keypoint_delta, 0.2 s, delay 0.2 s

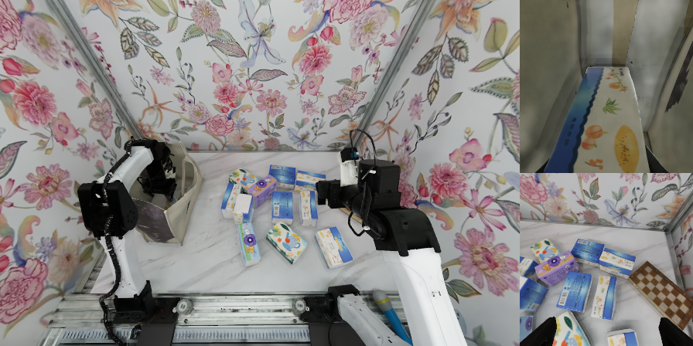R 216 457 333, -8 60 80, 100 0 10, 94. L -398 682 430, -11 98 -19, 99 9 -10, 57. Camera 793, 0 77 64, 100 0 0

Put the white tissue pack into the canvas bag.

R500500500496501499505501500 L500496473494500502506500501
